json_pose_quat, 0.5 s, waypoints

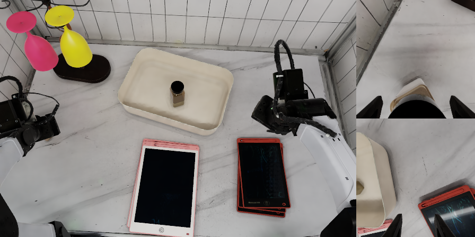R 378 -243 154, 40 7 -91, -43 -87 -26, 40. L 341 445 68, 51 22 -83, 40 -92 0, 84. Camera 14 -3 877, 43 1 -90, 5 -100 1
{"right": {"position": [0.378, -0.243, 0.154], "rotation": [0.087, -0.948, 0.242, -0.189], "gripper": 0.040}, "left": {"position": [0.341, 0.445, 0.068], "rotation": [0.059, -0.936, -0.196, -0.287], "gripper": 0.084}}

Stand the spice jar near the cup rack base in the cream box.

{"right": {"position": [0.377, -0.243, 0.154]}, "left": {"gripper": 0.012}}
